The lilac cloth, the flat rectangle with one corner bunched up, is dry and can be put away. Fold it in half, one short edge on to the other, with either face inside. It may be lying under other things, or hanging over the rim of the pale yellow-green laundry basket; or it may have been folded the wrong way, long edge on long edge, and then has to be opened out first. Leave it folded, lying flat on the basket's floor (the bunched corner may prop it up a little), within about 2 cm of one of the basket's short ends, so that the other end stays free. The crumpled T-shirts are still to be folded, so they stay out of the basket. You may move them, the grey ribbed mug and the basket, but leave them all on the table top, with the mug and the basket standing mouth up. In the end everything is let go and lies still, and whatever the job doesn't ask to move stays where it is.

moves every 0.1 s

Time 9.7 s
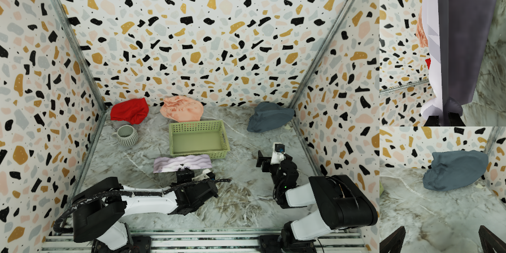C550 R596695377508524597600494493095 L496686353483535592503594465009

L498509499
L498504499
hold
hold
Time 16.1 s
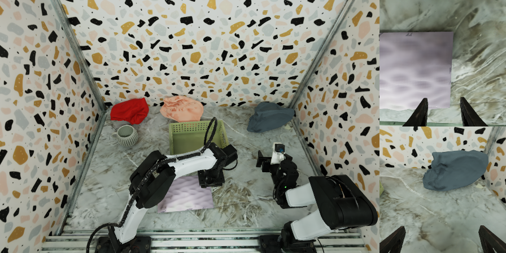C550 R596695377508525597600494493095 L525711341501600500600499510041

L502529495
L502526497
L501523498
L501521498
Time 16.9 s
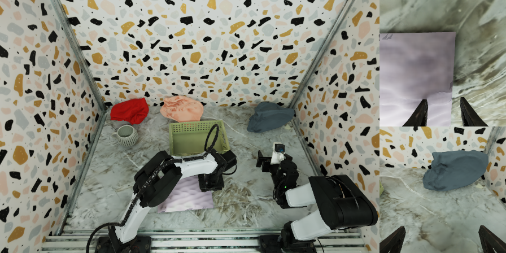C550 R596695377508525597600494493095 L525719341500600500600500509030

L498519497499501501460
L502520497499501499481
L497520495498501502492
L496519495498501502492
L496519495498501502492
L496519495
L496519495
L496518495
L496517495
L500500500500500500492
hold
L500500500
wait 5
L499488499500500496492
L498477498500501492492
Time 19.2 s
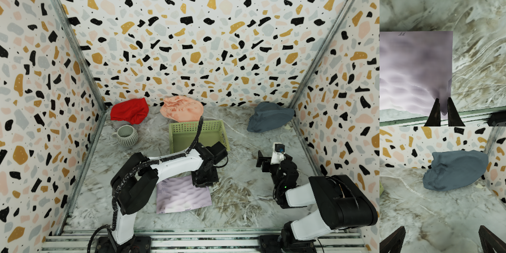C550 R596695377508525597600494493095 L520702340519598501598481510009

L454438495502502478492
L447453493502504479492
L441470491502504479492
L439480490502505479492
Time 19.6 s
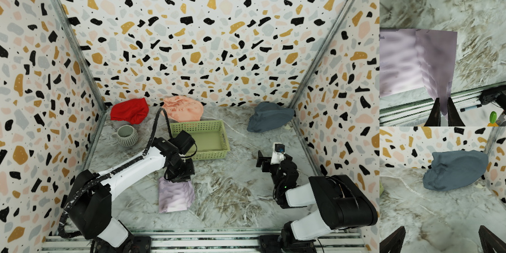C550 R596695377508525597600494493095 L500689339536593503592463514009

L442497490503506478492
L446507491505507477492
L456520491506509477492
L465525494508510476492
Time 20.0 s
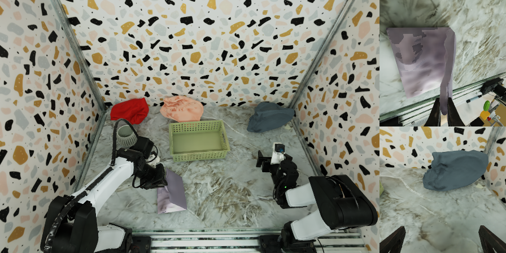C550 R596695377508525597600494493095 L478696336552585502584449519009

L479520498510510479492
L489515501511510481492
L500504504511509486516
L504497504510507490516
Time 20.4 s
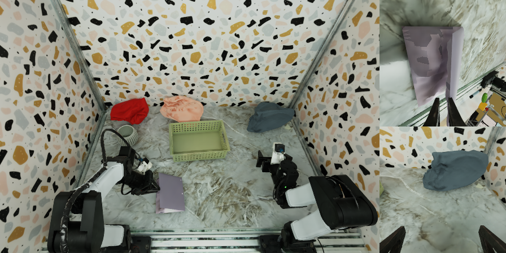C550 R596695377508525597600494493095 L471703335563578502577438515011

L507493504508506493513
L505493504507504495500
L504494503505502496500
L503495503504501496500
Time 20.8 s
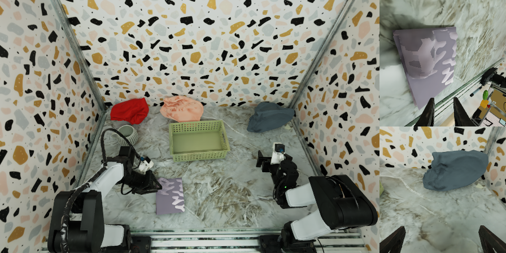C550 R596695377508525597600494493095 L473702335566575503575434509024

L497489502503501497500
L490484501503501498500
L488479501506507504540
L489475502509514509540
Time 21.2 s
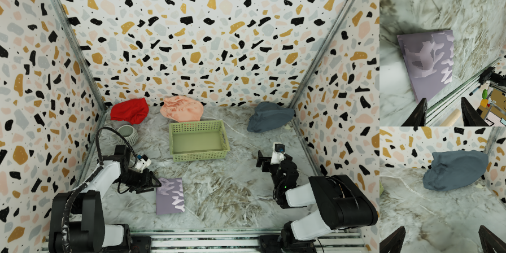C550 R596695377508525597600494493095 L470700336567574505574433506043

L495482504513524517535
L497492503515531523515
L500503502516536527508
L497509504515536529500
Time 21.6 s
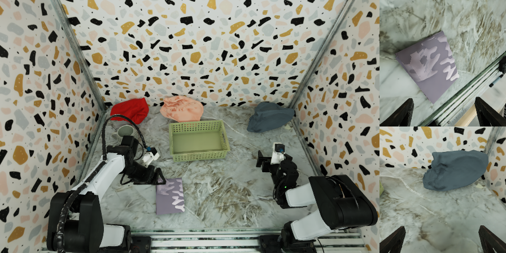C550 R596695377508525597600494493095 L472695339554584500580448470078

L495512507515537531500
L494511511516537531500
L493511513516538531500
L492510514515538531500
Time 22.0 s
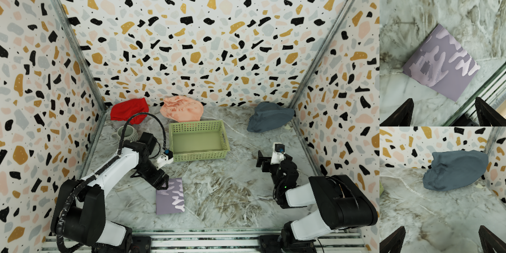C550 R596695377508525597600494493095 L474698340530595496570475433078

L492510515513539531500
L493510516513539531500
L493511517512540531500
L493512518511540531500
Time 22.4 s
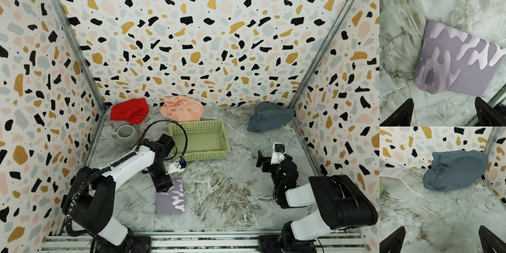C550 R596695377508525597600494493095 L475703342503600498540497408078

L493511518509534527500
L493509518509528523500
L493502516508517516500
L494497514507510510500
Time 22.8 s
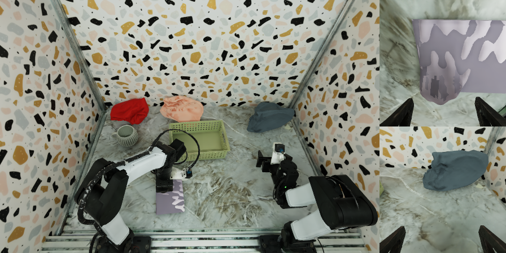C550 R596695377508525597600494493095 L475708344486599503513505401078

L495495512506504507500
L496496510505502505500
L497496509504501505500
L498496508504500504500
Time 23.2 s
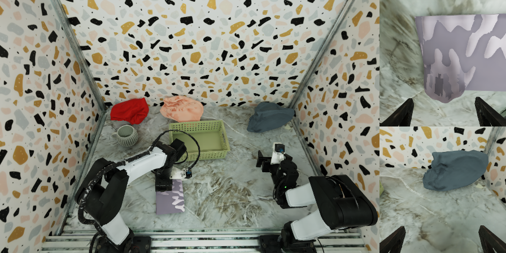C550 R596695377508525597600494493095 L474707345484599506510507401078

L498496506503500503500
L498498503502500502500
hold
hold
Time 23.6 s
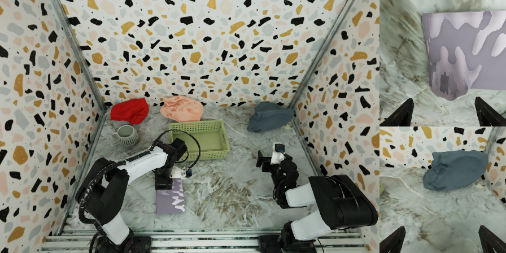C550 R596695377508525597600494493095 L474707347482598508510510401078

hold
hold
L497505497
L494510496500501500500
L489518495
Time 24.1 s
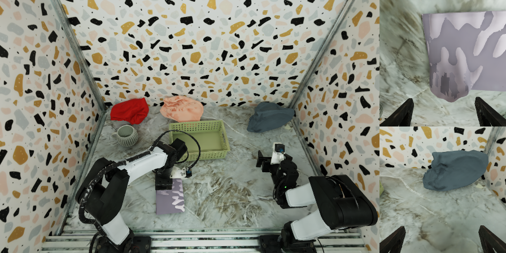C550 R596695377508525597600494493095 L474708346482598508509510401078

L484525494
L485523497
L488518502
L493510504
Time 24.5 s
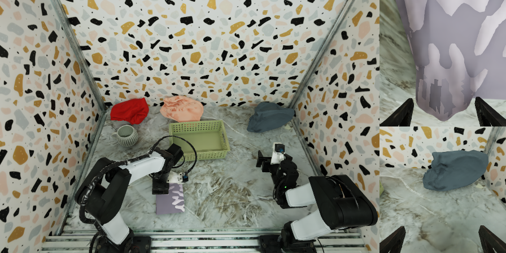C550 R596695377508525597600494493095 L470714345481598508508510401078

L496507502
L496505500500500500473
L495505498499500500473
L494505497499500500486
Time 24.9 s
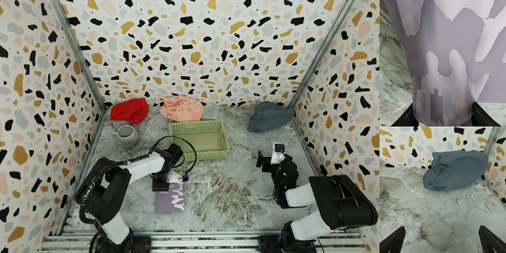C550 R596695377508525597600494493095 L470714346482598509508511401058

L494505497499500500494
L495504497499500500494
L497502498499500500494
L497501498499500501504
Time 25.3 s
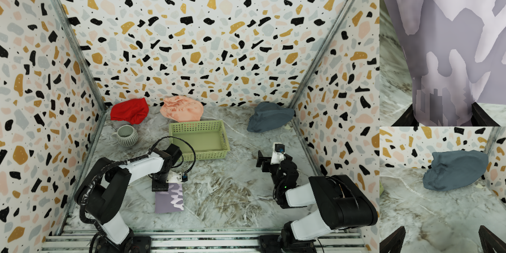C550 R596695377508525597600494493095 L470715346483598509508511401058

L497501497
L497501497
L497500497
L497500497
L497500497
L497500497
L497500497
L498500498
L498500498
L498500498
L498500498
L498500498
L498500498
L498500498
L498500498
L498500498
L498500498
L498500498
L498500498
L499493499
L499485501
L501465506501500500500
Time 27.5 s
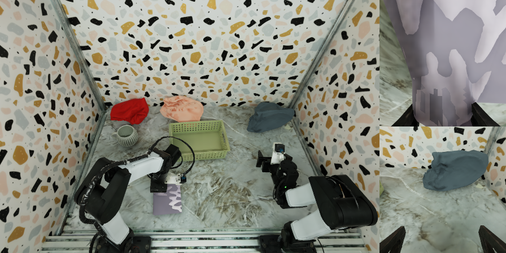C550 R596695377508525597600494493095 L468715344480598506508508401057

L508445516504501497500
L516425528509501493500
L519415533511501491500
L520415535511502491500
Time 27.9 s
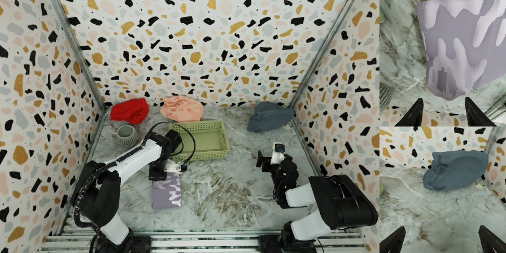C550 R596695377508525597600494493095 L468697349478597508507509401053

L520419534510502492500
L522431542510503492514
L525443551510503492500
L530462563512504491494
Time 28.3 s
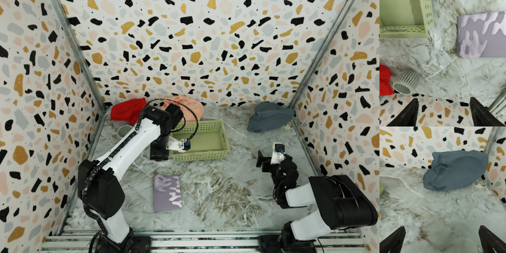C550 R596695377508525597600494493095 L473672363482597518505519402062

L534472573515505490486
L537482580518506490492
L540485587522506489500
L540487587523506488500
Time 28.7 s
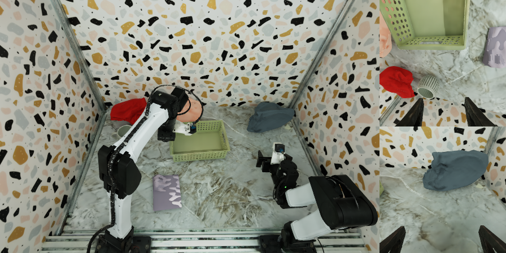C550 R596695377508525597600494493095 L479670383485595526501526404052

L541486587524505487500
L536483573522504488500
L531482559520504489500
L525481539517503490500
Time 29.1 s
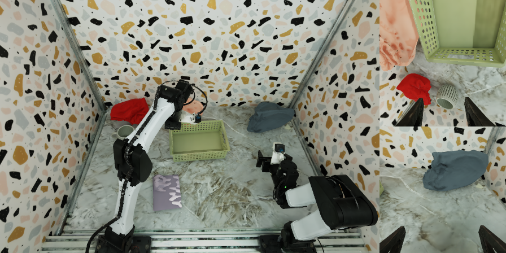C550 R596695377508525597600494493095 L485671399488593536498536407052

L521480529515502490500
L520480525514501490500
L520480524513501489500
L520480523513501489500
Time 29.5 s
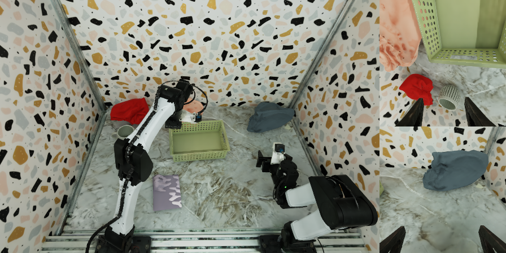C550 R596695377508525597600494493095 L485671400488592537498537407052

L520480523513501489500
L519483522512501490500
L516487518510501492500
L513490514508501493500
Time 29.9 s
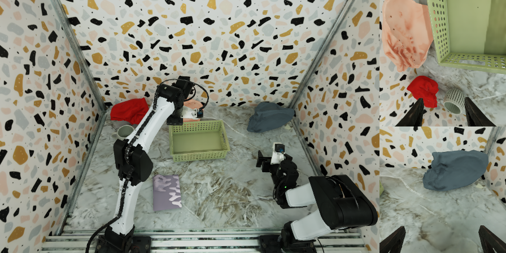C550 R596695377508525597600494493095 L488668403494590543499543410052

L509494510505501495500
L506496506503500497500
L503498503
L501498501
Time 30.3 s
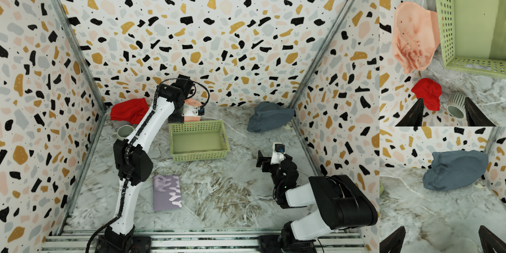C550 R596695377508525597600494493095 L489666405497588547500547412052

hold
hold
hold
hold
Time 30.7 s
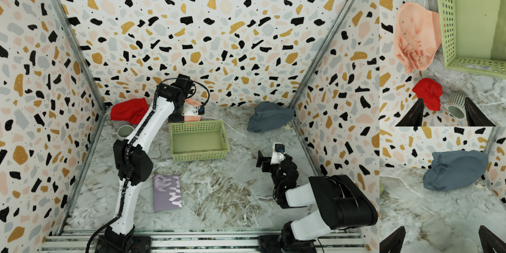C550 R596695377508525597600494493095 L490666406497588547501547412052

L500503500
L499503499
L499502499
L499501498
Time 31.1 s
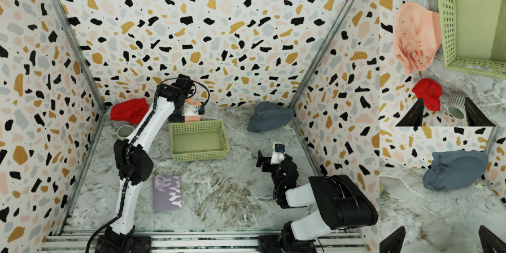C550 R596695377508525597600494493095 L490666406497588547501547412052

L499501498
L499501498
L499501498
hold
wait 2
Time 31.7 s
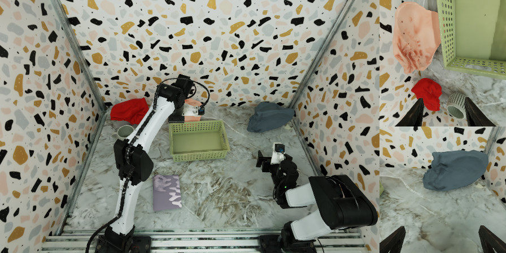C550 R596695377508525597600494493095 L489666406497588547501547412052

hold
L497502491499500501527
L494504483497499501527
L488510464493498501514
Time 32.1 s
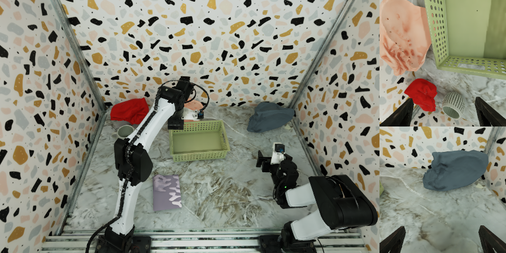C550 R596695377508525597600494493095 L488673402494591540500540408078

L483505451494497500500
L480508440494496500500
L481513438494495499500
L484524440494495500500
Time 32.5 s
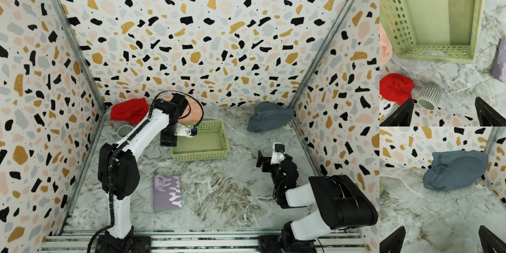C550 R596695377508525597600494493095 L480680381488596527503527404078

L484534441493495501500
L484540443492495501500
L485541444493495501500
L487541450494495501500
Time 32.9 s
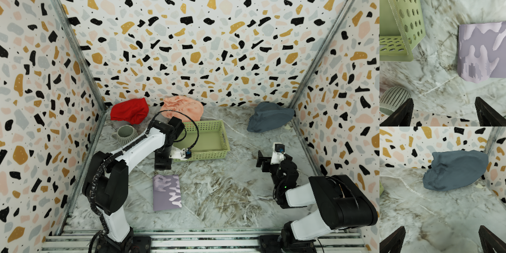C550 R596695377508525597600494493095 L473695360483598513507514401078

L488543454495495501500
L492534468497496500500
L495526479499497499500
L500511493502498498500
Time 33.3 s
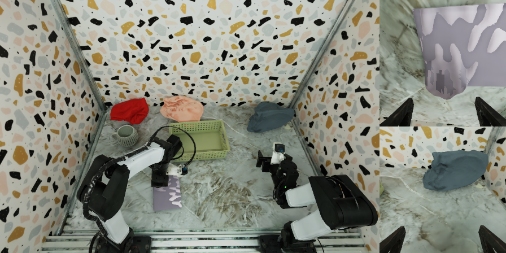C550 R596695377508525597600494493095 L469707349480598505510507401078

L502502498503499498500
L502497499503500498500
L501496497
L500497496
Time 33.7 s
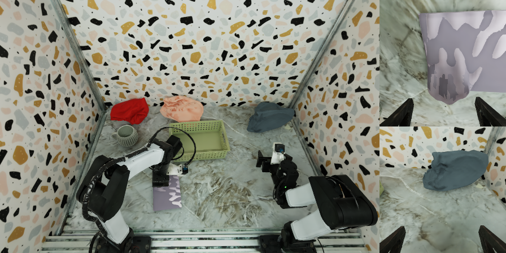C550 R596695377508525597600494493095 L470708350481598508512510401078

L499498495
L499498496
L499499497
L500499498
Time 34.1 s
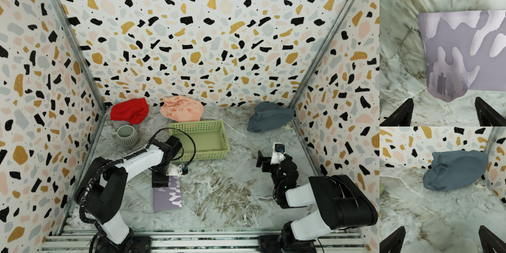C550 R596695377508525597600494493095 L470707349482598509511511401078

L499500498
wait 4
L495504499
L490509498
L486517499
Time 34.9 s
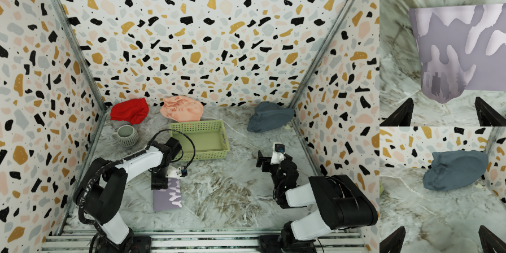C550 R596695377508525597600494493095 L469709347481598507511509401078

L485522503
L488520507
L493517510502502499500
L497510510502502499500
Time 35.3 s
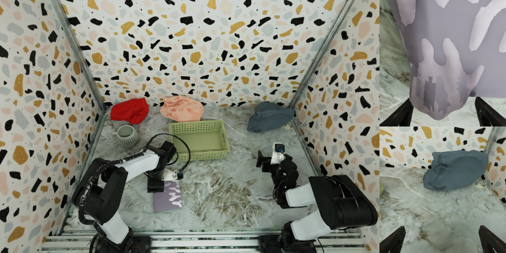C550 R596695377508525597600494493095 L465714347481598506512509401078

L499507508
L499506506501502500473
L498506506500502501473
L498506506500501501481
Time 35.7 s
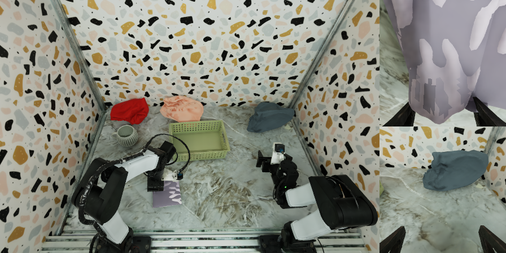C550 R596695377508525597600494493095 L465714347482598507511509401071

L499506505500501500482
L499505505500501500482
L499505505
L499504504
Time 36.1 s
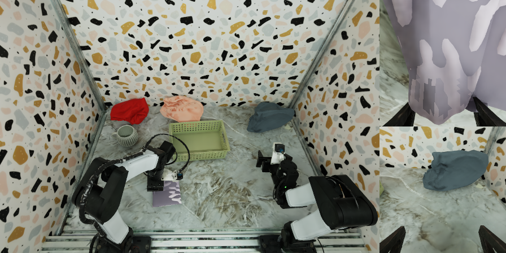C550 R596695377508525597600494493095 L465715347482598507510508401071

L499504504
L499504504
L499504504
L499504504
L499504504
L499504504
L499501504501500501514
L499500504501500501511
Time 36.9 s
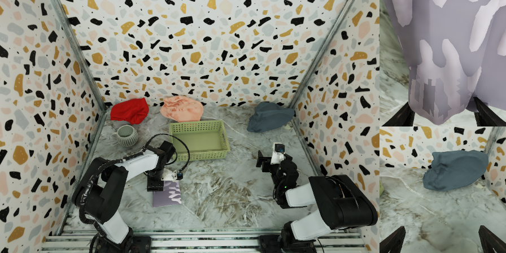C550 R596695377508525597600494493095 L465715347483598507510509401077

L499496504501500501508
L499492502
L499489502496499501500
L499485503493498500500
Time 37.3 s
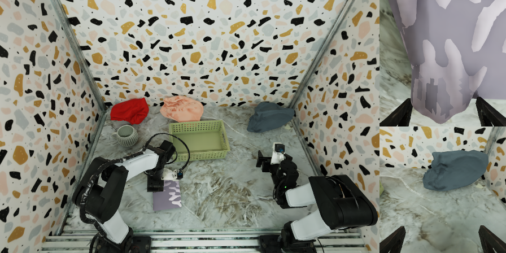C550 R596695377508525597600494493095 L465714348483598506510508401081

L499487502494498500500
L499491499495499500500
L500495495497500500500
L500496496
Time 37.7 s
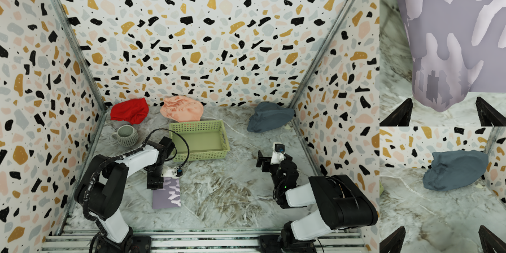C550 R596695377508525597600494493095 L464712349482598503511505401081

L500496498
L500496498
L501496498
L501497499
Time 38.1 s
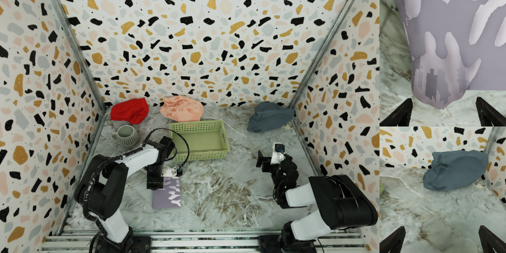C550 R596695377508525597600494493095 L464712349482598502511504401081

L500498499
hold
hold
hold
hold
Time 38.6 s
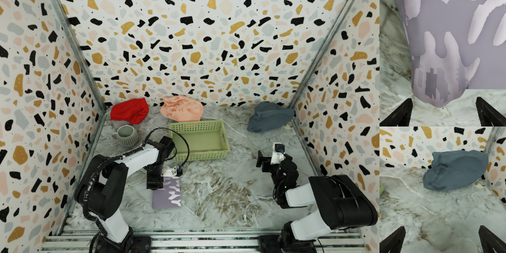C550 R596695377508525597600494493095 L464711349482598502511504401081

L500502501500500500494
L500504502500501500494
L499508505
L498513507500502500500
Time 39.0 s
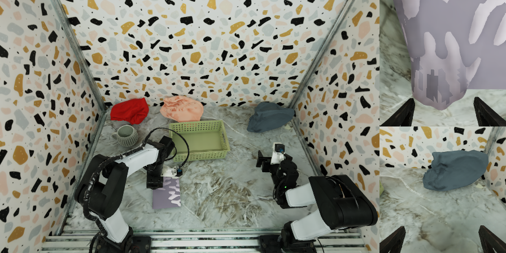C550 R596695377508525597600494493095 L464712349482598501511503401075

L498514508
L499513508
L500509506
L501507504
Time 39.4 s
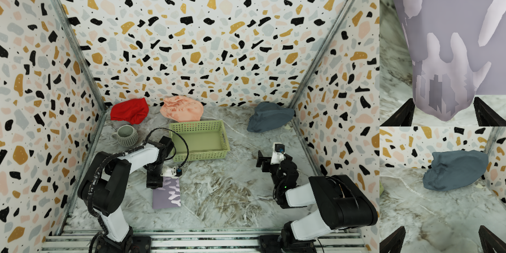C550 R596695377508525597600494493095 L464714350482598501510503401075

L500505503501501500477
L500505502501501500477
L500505502500501500488
L500505502501501500494
